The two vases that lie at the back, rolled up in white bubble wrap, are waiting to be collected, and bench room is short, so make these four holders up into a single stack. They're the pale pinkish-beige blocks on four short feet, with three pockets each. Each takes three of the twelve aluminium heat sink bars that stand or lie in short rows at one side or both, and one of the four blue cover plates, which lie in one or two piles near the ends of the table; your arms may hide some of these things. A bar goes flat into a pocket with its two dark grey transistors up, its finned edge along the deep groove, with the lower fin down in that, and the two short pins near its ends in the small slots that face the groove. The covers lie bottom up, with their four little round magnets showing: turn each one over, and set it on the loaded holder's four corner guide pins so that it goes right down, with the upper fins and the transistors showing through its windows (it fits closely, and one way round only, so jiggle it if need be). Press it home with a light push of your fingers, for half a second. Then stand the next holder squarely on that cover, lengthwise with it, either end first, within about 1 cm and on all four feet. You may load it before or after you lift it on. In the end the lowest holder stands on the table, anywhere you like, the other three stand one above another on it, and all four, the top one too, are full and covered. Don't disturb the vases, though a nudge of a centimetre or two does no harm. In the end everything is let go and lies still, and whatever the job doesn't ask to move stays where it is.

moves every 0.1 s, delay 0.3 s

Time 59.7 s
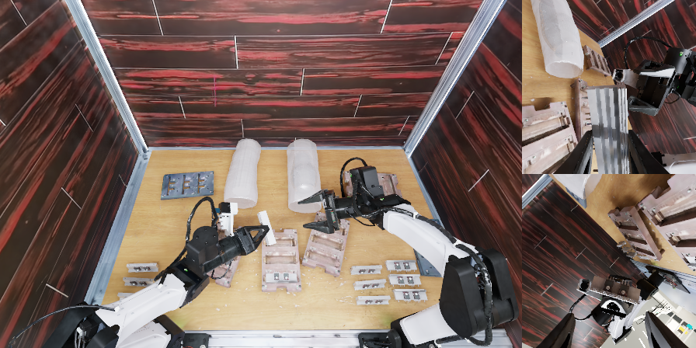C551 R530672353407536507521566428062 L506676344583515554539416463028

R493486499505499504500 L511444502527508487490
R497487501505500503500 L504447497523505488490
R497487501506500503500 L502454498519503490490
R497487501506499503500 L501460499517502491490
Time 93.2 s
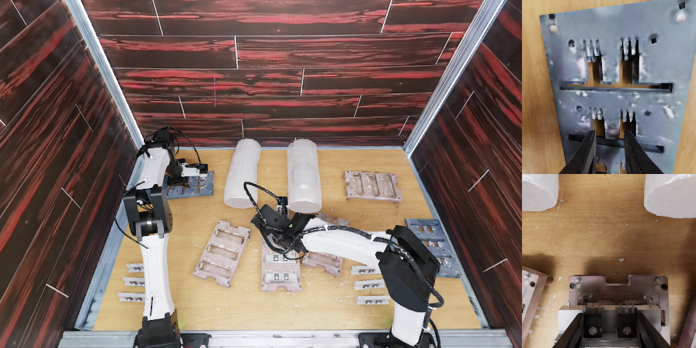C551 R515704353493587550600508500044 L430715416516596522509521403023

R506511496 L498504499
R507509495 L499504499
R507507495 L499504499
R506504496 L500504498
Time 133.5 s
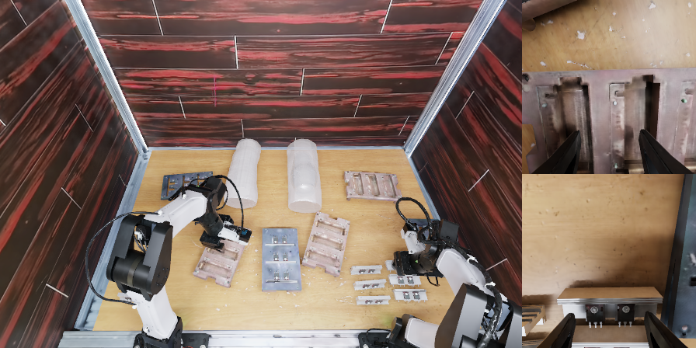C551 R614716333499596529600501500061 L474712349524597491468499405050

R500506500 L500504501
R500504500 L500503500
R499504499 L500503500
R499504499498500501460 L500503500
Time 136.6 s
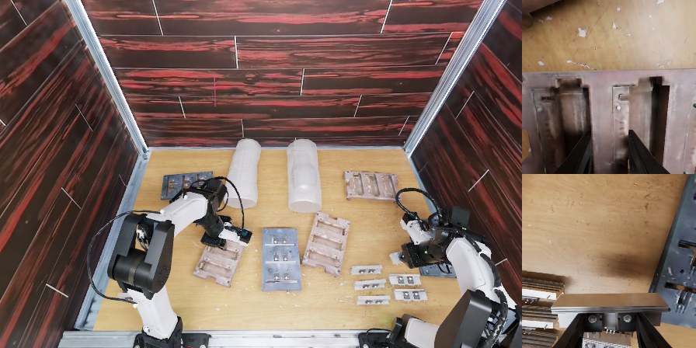C551 R613704335493596527597501524044 L474714349524597490469498405029

R487497515502452501490 L552428503506479497490
R486499515502452501490 L573442497507477496490
R486501514502452501490 L582456493506476495490
R487504515502454501490 L579472491505478495490
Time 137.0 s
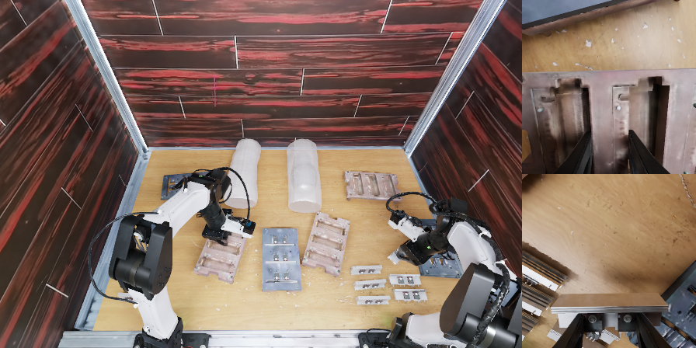C551 R611705340482596520578502562044 L478702349521597488477493403029

R487507516502456501490 L575482495506481494490
R489512513501466502490 L553494503505486494490
R490515510500475502490 L535498508506490494490
R493513505500485502490 L518495510506494494490
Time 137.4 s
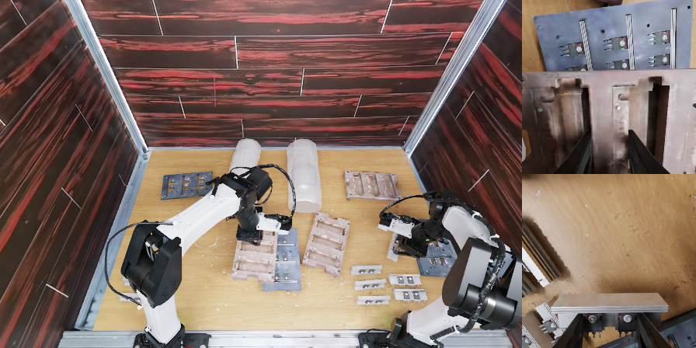C551 R609708346475596511544501590044 L502693344522597493490495401029

R495510505501492502490 L509492511506496494490
R496508503501496502490 L507491509505498495490
R495511500500498502490 L506489508505499495490
R493512495498498503490 L507486509505499494490
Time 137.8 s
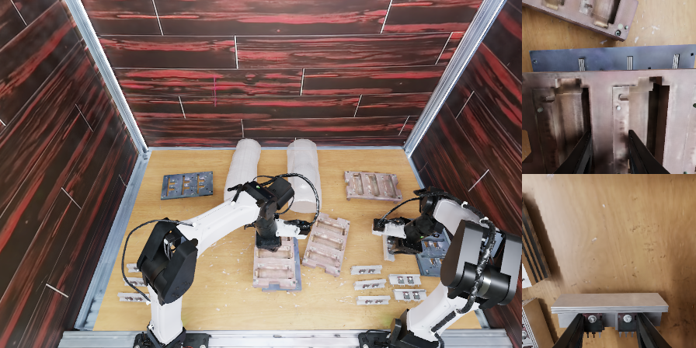C551 R607714348472596504521502598044 L512698342521598495498495400029

R492511493496499503490 L507486509505499494490
R493506494497499503490 L507486508505499494490
R493502496498499503490 L508486507505500494490
R493501495498499503490 L507486507504500494490
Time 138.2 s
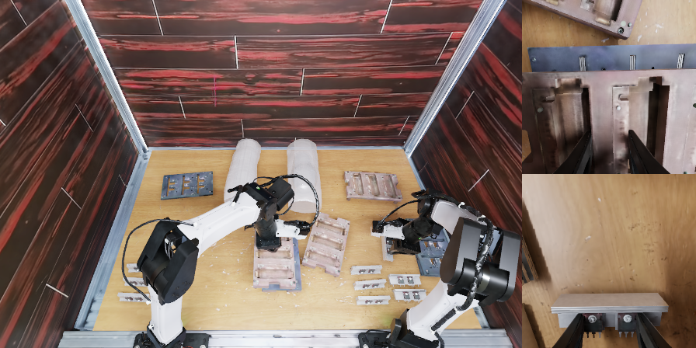C551 R607717349473596505519500598044 L512699342520598495499495400029

R493500495497499503490 L506487505504500495490
R493500495497499503490 L504487503503500496490
R493500495497499503490 L504488502503500496490
R494499495497499503490 L503489502502500497490
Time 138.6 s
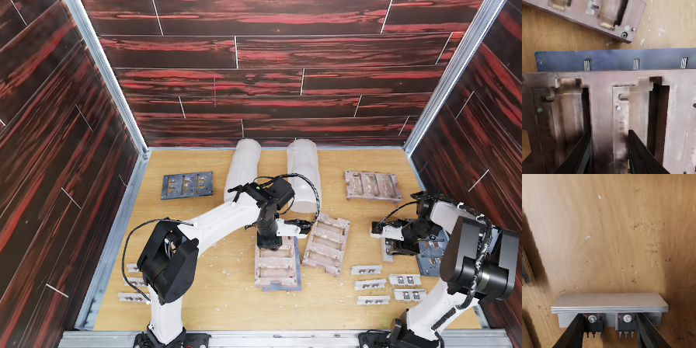C551 R607718349473596505519500598044 L513698343522597497499497400029

R495499495497499502490 L503491501501500497490
R497499496 L502495501
R498499498 L502497500
L501498500
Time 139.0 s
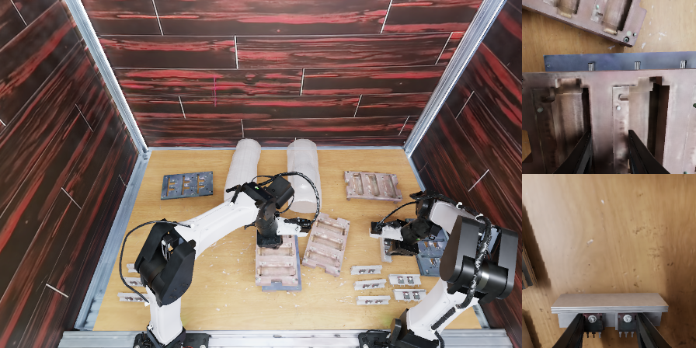C551 R606718349471596504519501598044 L513696343524597499499499400029

hold
R501499502
R501499502
R501499502
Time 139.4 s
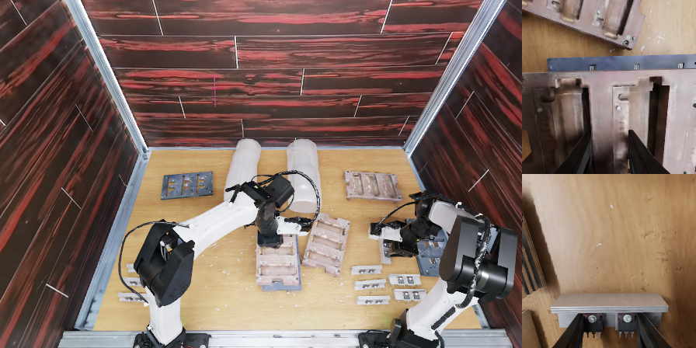C551 R605718347470595502518504598044 L514695343525597499499499400029

R501499502
R501499502
hold
hold
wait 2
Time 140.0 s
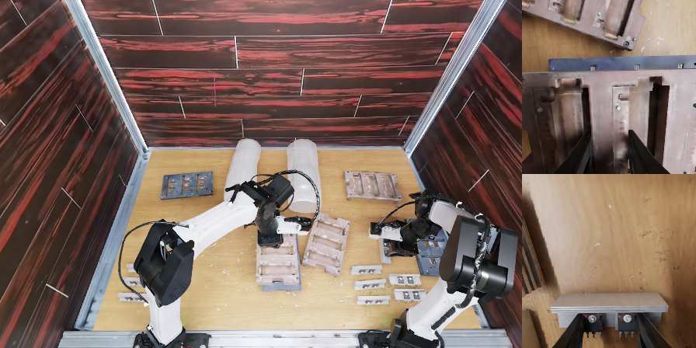C551 R605718348470595502518503598044 L514695343526597499499499400029

L502503500
L505507500
L508511501
L511514501
L510515502
L510517502
L510520500
L509520500
L507520500
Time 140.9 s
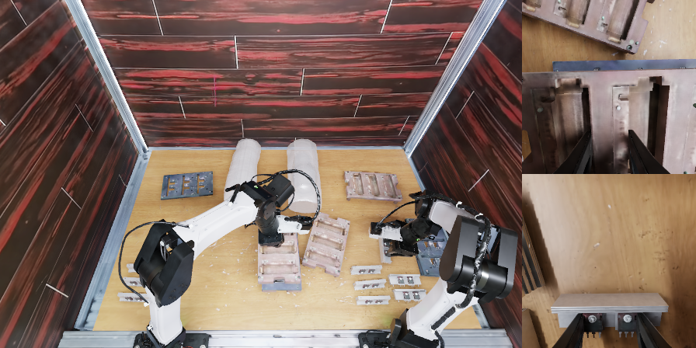C551 R605718348470595502518503598044 L515695344527596500500500400029

L505519500498501503490
L505518500499501503490
L505518500
L504520500
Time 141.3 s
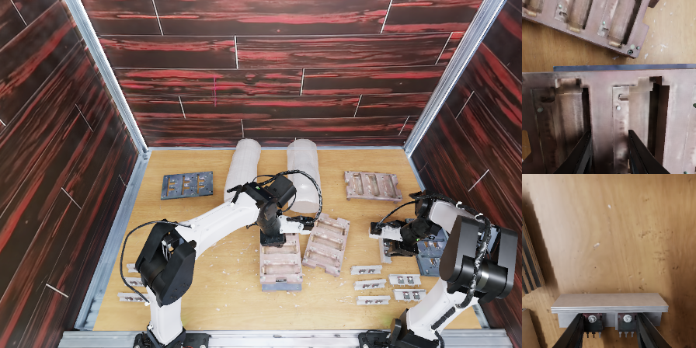C551 R605718348470595502518503598044 L516696344528596500500500400029

L503521500
L500516500
L498514499
L497515498
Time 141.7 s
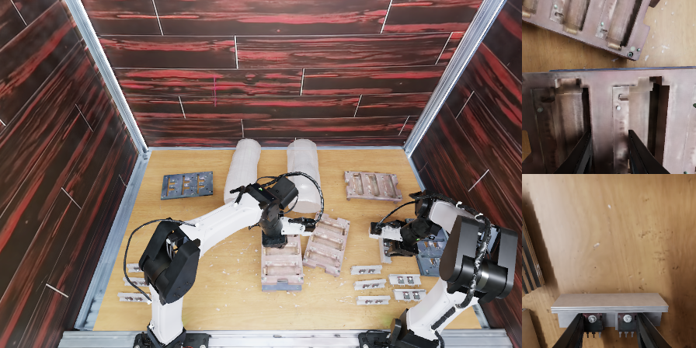C551 R605718348470595502518503598044 L517698344527596500499500400029

L496515498
L496513497499499503490
L496511498
L496511498
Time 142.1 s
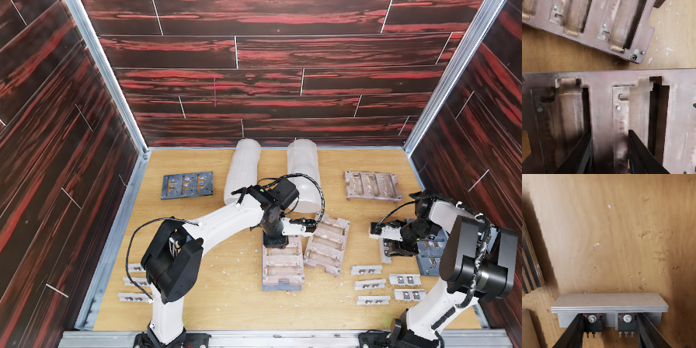C551 R605718348470595502518503598044 L518700345528596500499500400029

L496511497499500503490
L496511497499500503490
L496510497499500503490
L497507499
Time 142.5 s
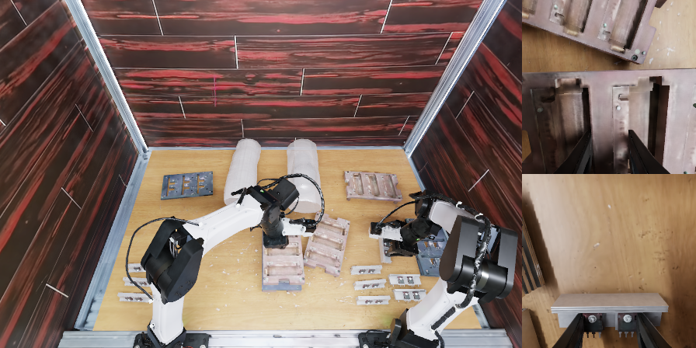C551 R605718348470595502518503598044 L518700345528596500500500400029

L498503500
L498502501
L498502501
L498501501
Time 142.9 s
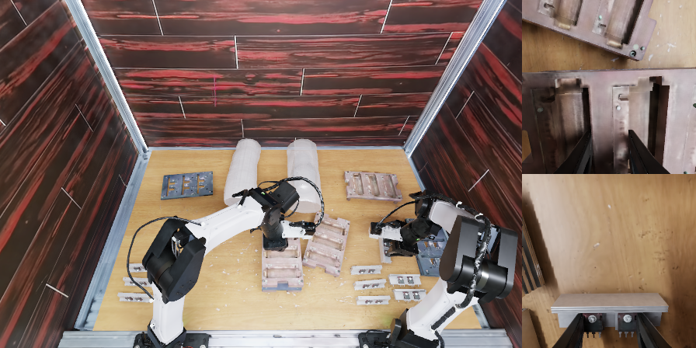C551 R605718348470595502518503598044 L518702344526597499499499400029

L498501501
L498501501
L499502500
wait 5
R500500500500500500519 L500501500500500500523
R500500500500500500519 L500501500500500500523
R500499500500500500518 L500494500500500499521
R500498500 L499487498500500499500
R500492499 L499484497
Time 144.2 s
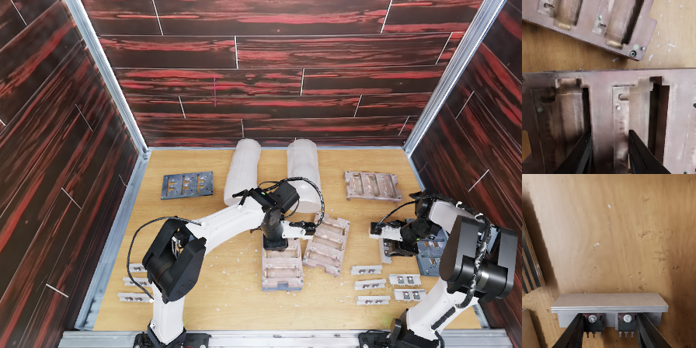C551 R605718348470595502518503598053 L518702344526596500499500400039

R500487499 L499481497
R500475499499511501500 L499478497499500500500
R500464499498521501500 L500476498
R502464501499538500500 L500478498
